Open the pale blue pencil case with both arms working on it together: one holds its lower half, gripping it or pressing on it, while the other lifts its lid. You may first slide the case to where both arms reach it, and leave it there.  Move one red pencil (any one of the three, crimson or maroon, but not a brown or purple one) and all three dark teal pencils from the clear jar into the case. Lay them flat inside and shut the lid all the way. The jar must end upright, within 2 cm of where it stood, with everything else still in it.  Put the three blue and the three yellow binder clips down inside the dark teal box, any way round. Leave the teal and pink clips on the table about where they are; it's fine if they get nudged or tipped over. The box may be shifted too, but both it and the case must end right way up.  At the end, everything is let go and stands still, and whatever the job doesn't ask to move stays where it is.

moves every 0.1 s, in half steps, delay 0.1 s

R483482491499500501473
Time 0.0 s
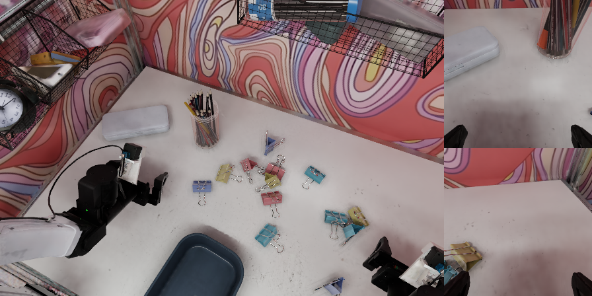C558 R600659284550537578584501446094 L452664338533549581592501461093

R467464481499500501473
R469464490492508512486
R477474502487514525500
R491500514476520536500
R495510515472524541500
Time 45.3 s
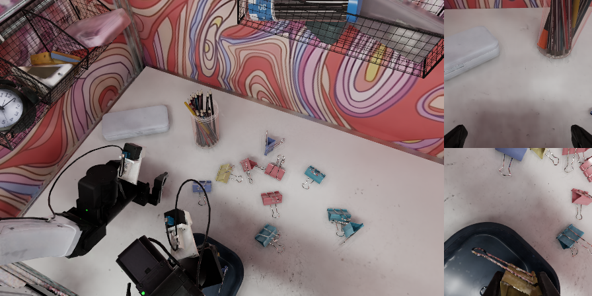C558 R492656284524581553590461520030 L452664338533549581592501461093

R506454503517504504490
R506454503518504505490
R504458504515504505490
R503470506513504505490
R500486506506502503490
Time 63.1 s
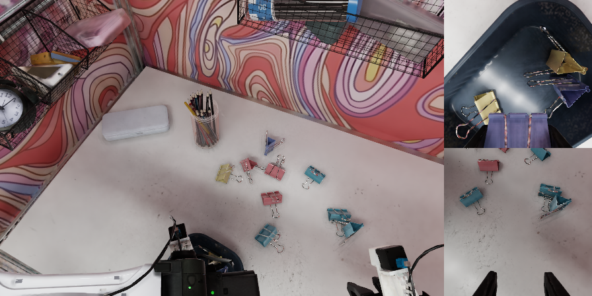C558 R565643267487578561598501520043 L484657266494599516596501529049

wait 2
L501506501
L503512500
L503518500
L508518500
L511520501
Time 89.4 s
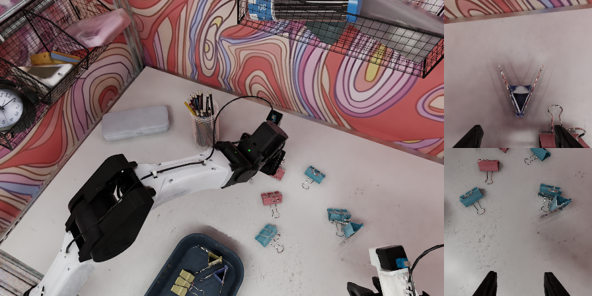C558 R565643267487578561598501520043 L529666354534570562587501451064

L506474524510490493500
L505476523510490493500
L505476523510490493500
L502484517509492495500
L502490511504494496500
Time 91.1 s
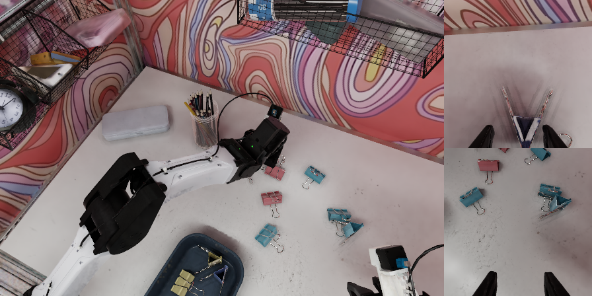C558 R565643267487578561598501520043 L532668361534566567589500454043

L518506508500508500500
L514512506499508501500
L511516506497506503500
L508518506497506503500
L508518503498506504500
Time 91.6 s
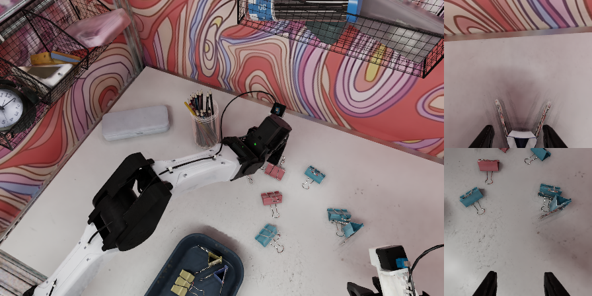C558 R565643267487578561598501520043 L534669364536565567589499454043

L504516496497506506500
L503512494497508506500
L500508492496506504500
L500508492496506504500
L500508492496506504500
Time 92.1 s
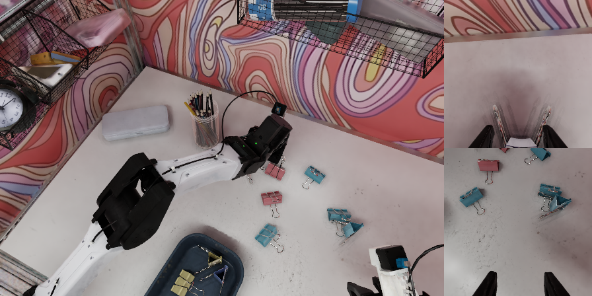C558 R565643267487578561598501520043 L535670366536564568588500453043

L500508492496506504500
L500508492497506503500
L499508493
L499508493
L499506496
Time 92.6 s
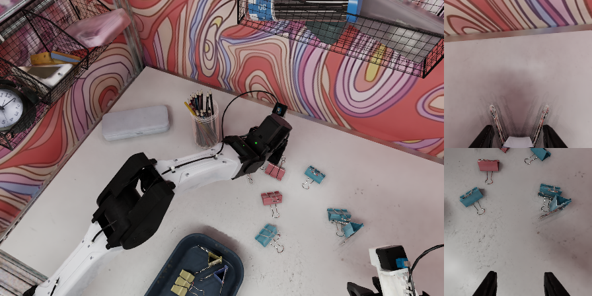C558 R565643267487578561598501520043 L535670365537565566587500451043

L497504497
L497504497
L497504497
hold
L501494501
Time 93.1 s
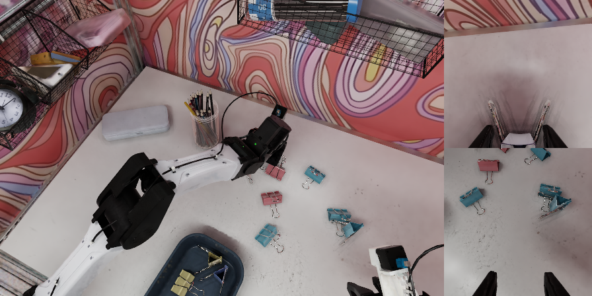C558 R565643267487578561598501520043 L535672364536567565587501451043

L503492503
L503492503
L503492503
L503492503
L503492503
L503492503
L501492501
L501494501
L501494501
L501494501
L500496500
L500496500500500500472
L500496500500500500472
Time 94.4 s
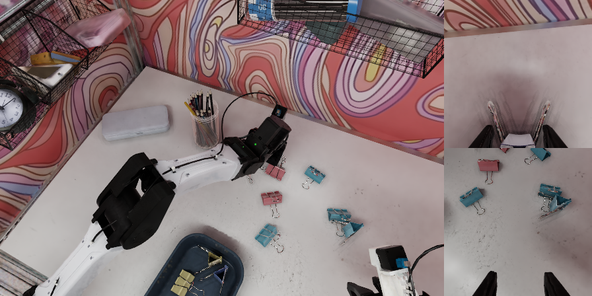C558 R565643267487578561598501520043 L535672364537566565587500451041

L500496500500500500478
L500496500500500500478
L500496500500500500478
L500496500
hold
L500496500
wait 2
L501496501
L501496501
L500496500
L501496501
L501496501
L501496501
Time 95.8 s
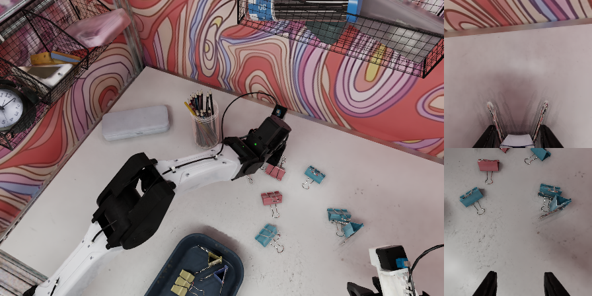C558 R565643267487578561598501520043 L535672364537567565587500451038

L501496501
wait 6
L501452501
L501406501
L494370484500498500490
L483352467497496500490
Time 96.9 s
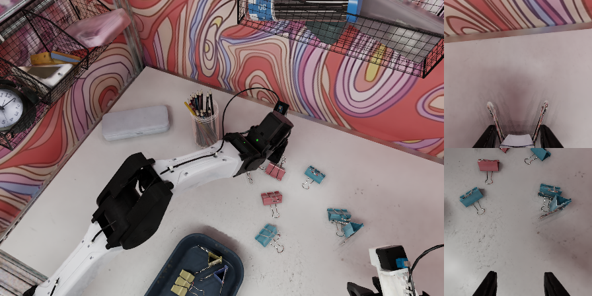C558 R565643267487578561598501520043 L536666365537567565587500451038

L468394438490492504490
L462446419484488506490
L454500404480486510490
L466536418481490515490
L466542418481488515490
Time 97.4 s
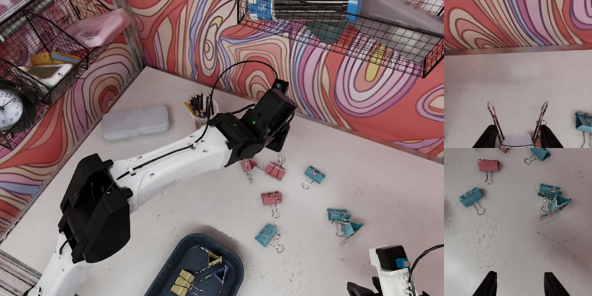C558 R565643267487578561598501520043 L530645356536568564589496454038

L461530422482486510490
L451520410482484510490
L462504429488486508490
L465500429490486507490
L458510424488486508490
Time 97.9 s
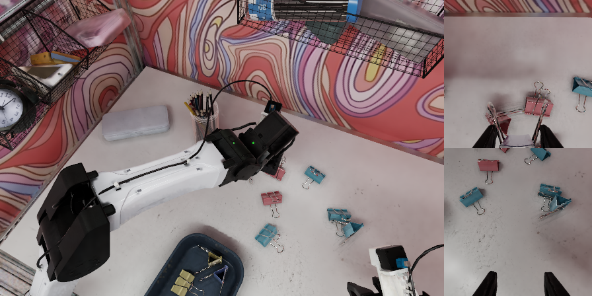C558 R565643267487578561598501520043 L525647342530576558591496459038

L446522411484484512490
L457520428485486511490
L460514429487486509490
L453516424485484511490
L442522409484484515490
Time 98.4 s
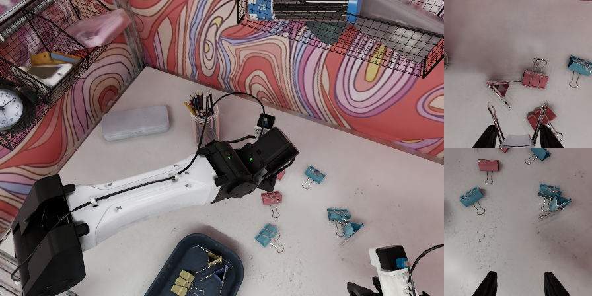C558 R565643267487578561598501520043 L520647330526580554594493466038

L453518427488488514490
L451518425487486512490
L447520424487484512490
L438522411484484515490
L450518427488488514490
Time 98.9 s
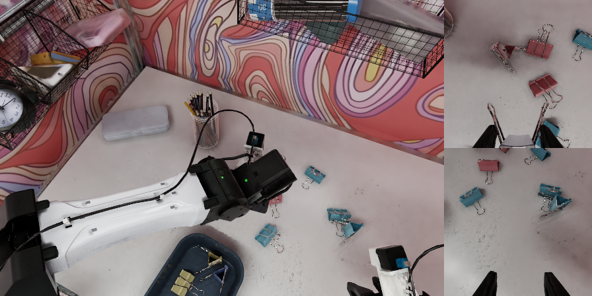C558 R565643267487578561598501520043 L514647316521585548596492472038

L448518428488486514490
L443520425487486515490
L435524410484484518490
L447522427488488516490
L446520425487488515490
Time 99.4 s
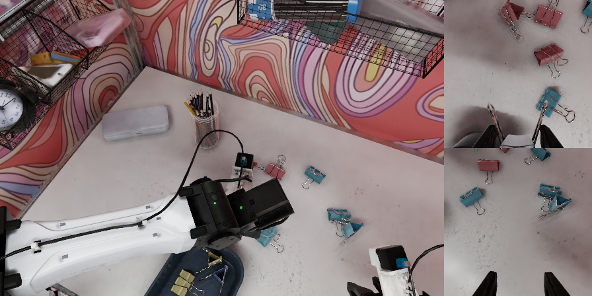C558 R565643267487578561598501520043 L509646302517589543597492478038

L440522422485486516490
L432524407481486517490
L444520426485488516490
L441522426485488516490
L437524422484486518490
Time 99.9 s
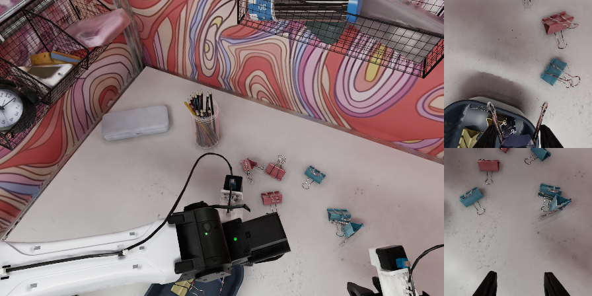C558 R565643267487578561598501520043 L504646289514592537598492484038

L430526407482486519490
L440520425486488518490
L437522427486486518490
L433526426485486519490
L429528416483486520490
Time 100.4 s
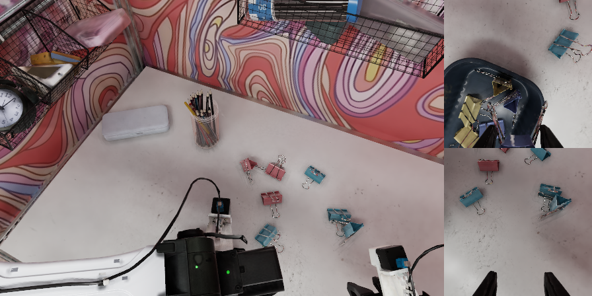C558 R565643267487578561598501520043 L499646276511595530599491491038

L437524430485488519490
L439524442488488519490
L440524452491488519490
L440526452492490521490
L444524456493492519490
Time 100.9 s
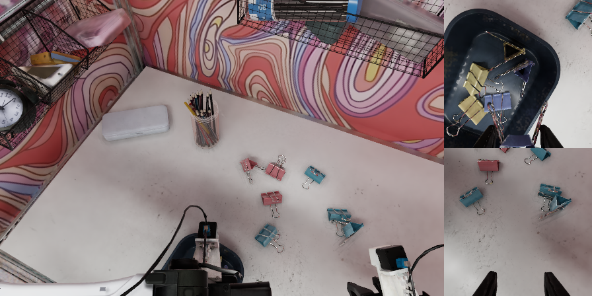C558 R565643267487578561598501520043 L494648264508597522600492497038

L447522465495494518490
L449520471495494518490
L450518475498494518490
L452520476498496518490
L450522478498496518490
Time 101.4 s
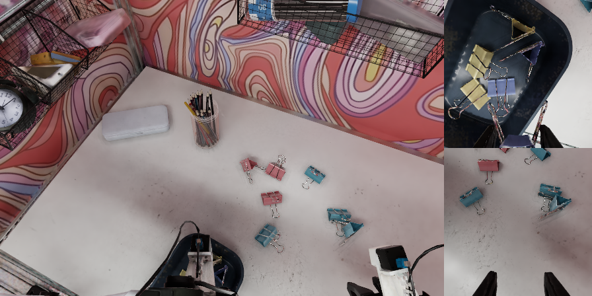C558 R565643267487578561598501520043 L492648259508598519600492500038

L450520478496496520490
L454518482499498520490
L457518488500498518490
L458516492500500518490
L458516495500500518490
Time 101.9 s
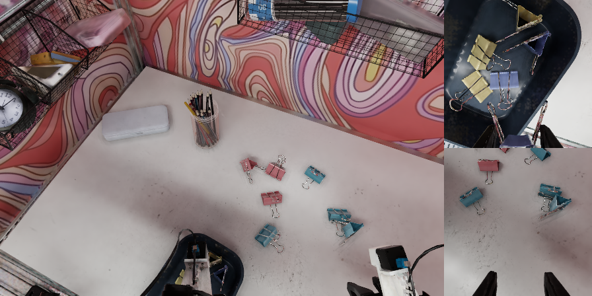C558 R565643267487578561598501520043 L491649256507598517600493502038

L458516495500500518490
L459516497503500519490
L465514497502500517490
L476508497502500511490
L486506502501500507490
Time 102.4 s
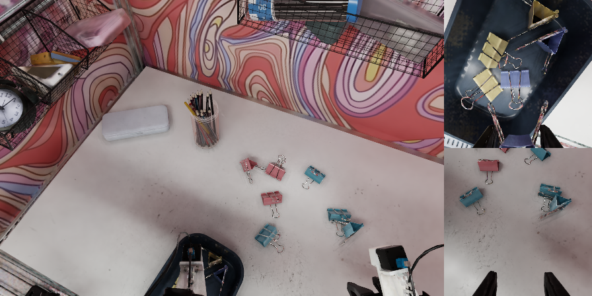C558 R565643267487578561598501520043 L487650255501599517600499502038

L494504503
hold
hold
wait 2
L500502497501514499490
L499502493501530499490
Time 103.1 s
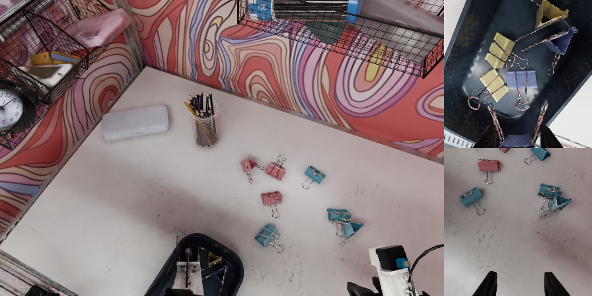C558 R565643267487578561598501520043 L485651255499599517600501502038

L498504489501542499490
L501498489502550496490
L505494487500552494490
L506494489500554494490
L508496488500554494490
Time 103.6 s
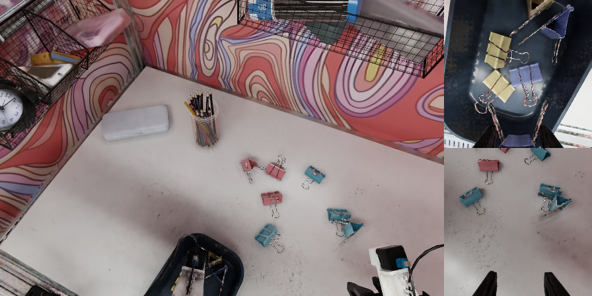C558 R565643267487578561598501520043 L483652253500599517598503478038

L506496486499554493490
L506496486499554493490
L508496485499556493490
L509498483497556494490
L509500483497556494490
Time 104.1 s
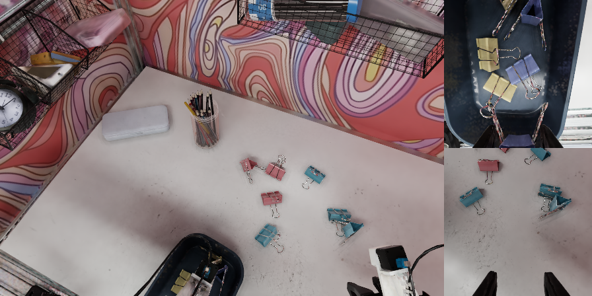C558 R565643267487578561598501520043 L482652251505599516586504450038

L508504482496554493490
L508508479496552493490
L511518482496538493490
L516526485495524491490
L518528490495514491490
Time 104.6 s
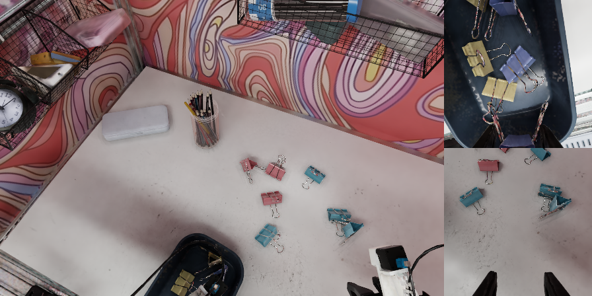C558 R565643267487578561598501520043 L481655250507599514569505428038

L520524490496508490490
L522518491496506490490
L519518491495504491490
L519518491496504493490
L516520491496504493490
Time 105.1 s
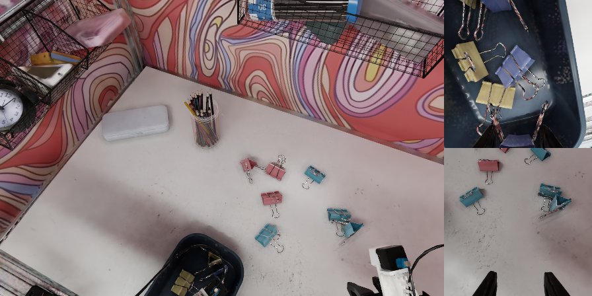C558 R565643267487578561598501520043 L480660249509599513567504426038

L516520491497504494490
L515516492496504496490
L515510492496504496490
L515506492496504496490
L513506494
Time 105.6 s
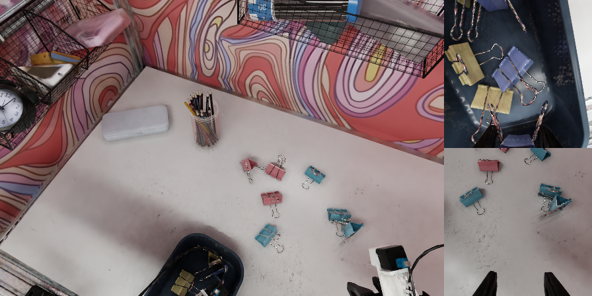C558 R565643267487578561598501520043 L481662249510599513567503426038

L512506495
L512506495
L509506495
L506504497
L504502499
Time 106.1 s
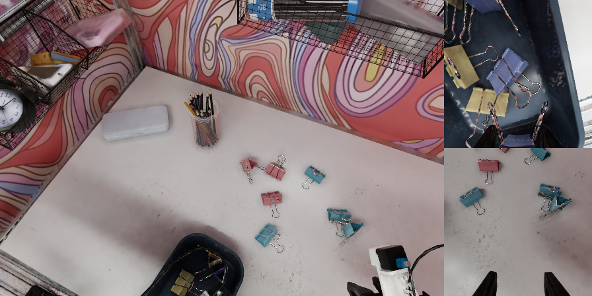C558 R565643267487578561598501520043 L482663248511599511566501425038

hold
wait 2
L500504500
L500510500
L499516501
L499520501
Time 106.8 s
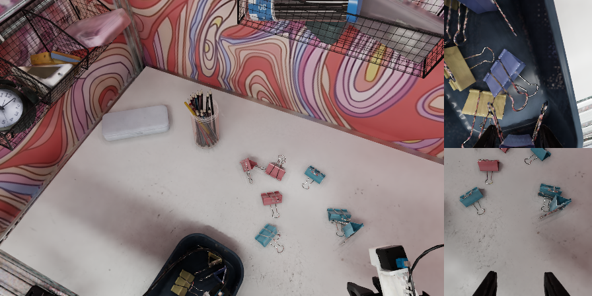C558 R565643267487578561598501520043 L482664248511599511565501424038

L500518500
L503518500
L503518500
L503518500
L503518500
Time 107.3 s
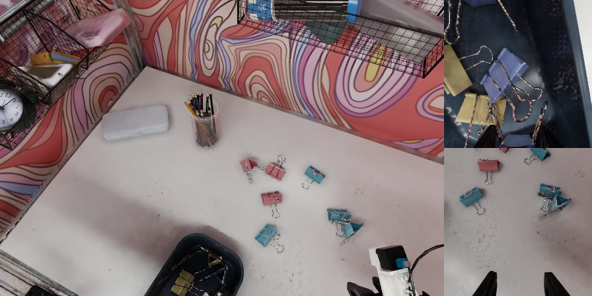C558 R565643267487578561598501520043 L482668248511599511565501424038

L504512499
L504506499
L504502499
hold
hold
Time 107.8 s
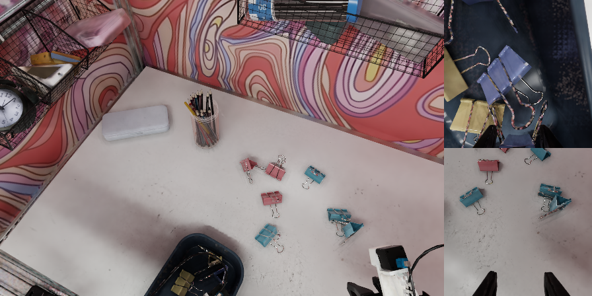C558 R565643267487578561598501520043 L482670248511599511565501424038

hold
hold
hold
L499496501501498499514
L499494501501498499514
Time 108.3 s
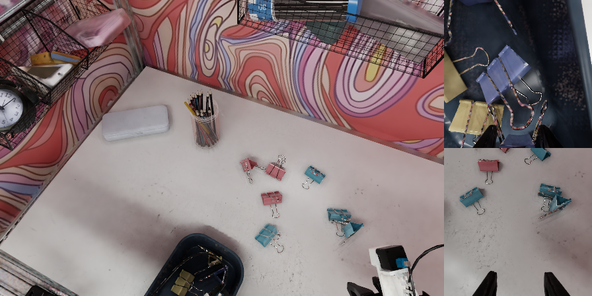C558 R565643267487578561598501520043 L482670248511599511565501424038

L497448506501500499512
L497402508
L491396535503492494500
L481412560505488487500
L461448579507484493500
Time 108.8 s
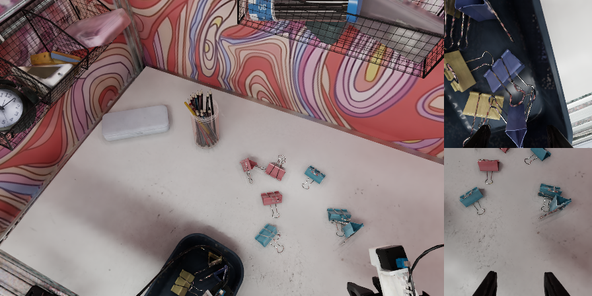C558 R565643267487578561598501520043 L484659250515598511567498426050

L453474585509484495500
L456490586510486493500
L462496589510486491500
L480492564510492491500
L488490565512492489500
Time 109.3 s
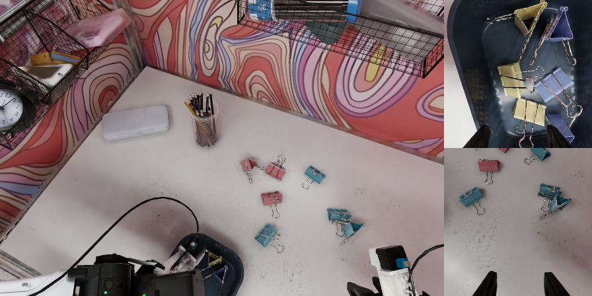C558 R565643267487578561598501520043 L475656266516598515577497436050

L487490572513492488500
L479492587515486487500
L485490567513490488500
L490488566515492487500
L488490573516492485500
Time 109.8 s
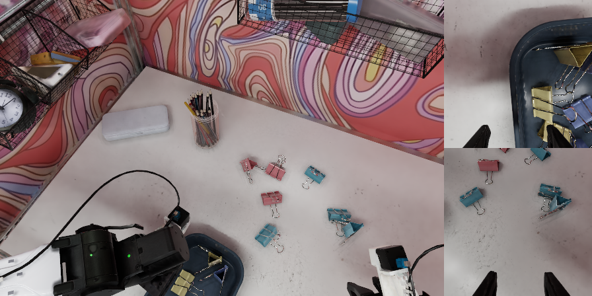C558 R565643267487578561598501520043 L470657279518596521583497444050

L480490588516486485500
L488488567513492485500
L494486565515494487500
L492486572516492485500
L484488587519486485500
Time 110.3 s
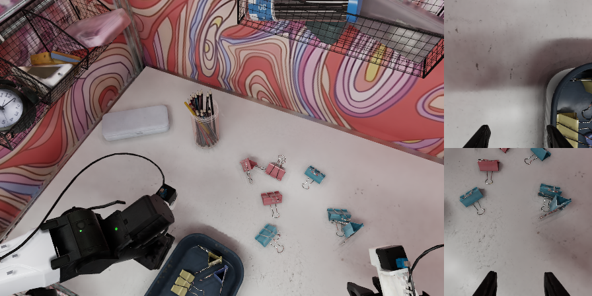C558 R565643267487578561598501520043 L465658292520594529588496452050

L491488568516492488500
L495488566516494488500
L494490573516492488500
L484494590518486490500
L491494570513490491500
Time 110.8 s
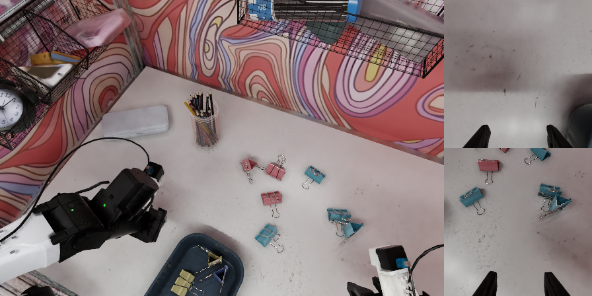C558 R565643267487578561598501520043 L460658306520590538592495462050

L494490570516492491500
L493488579519490491500
L485488594522484491500
L493484576520490493500
L495478580522490491500
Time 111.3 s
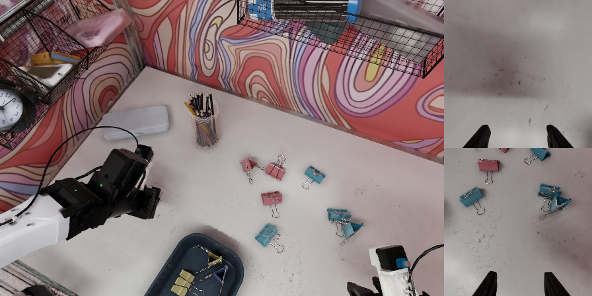C558 R565643267487578561598501520043 L454661319516588544596496472050

L493472590526486490500
L485474608527482491500
L493470590525486491500
L494464595527486494500
L489462601529484496500
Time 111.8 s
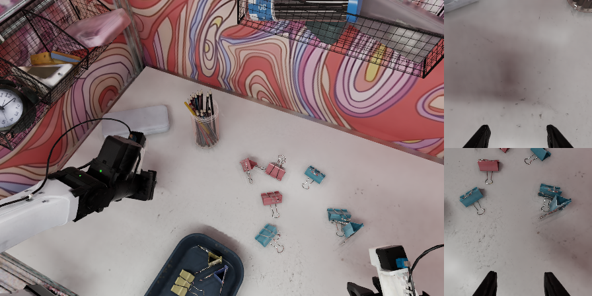C558 R565643267487578561598501520043 L450664330513585551598496481050

L480466615530478497500
L483466594527482497500
L481466593527482497500
L481464598528482499500
L474466615530476497500
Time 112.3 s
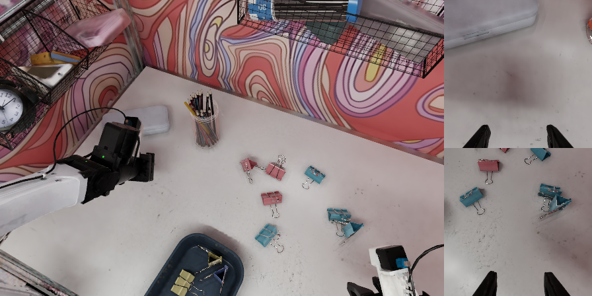C558 R565643267487578561598501520043 L446664344507581558600497491050

L481466593527482497500
L478464592527480500500
L477464597527478500500
L472466609528474501500
L474468591525478501500
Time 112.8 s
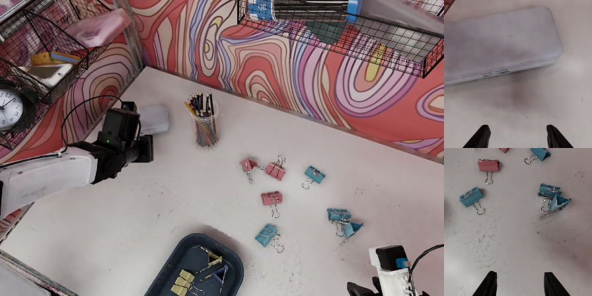C558 R565643267487578561598501520043 L442665358499576565600500502050

L476466578524480500500
L479464573523482498500
L481466571523482498500
L481468566521482500500
L485470554518484500500
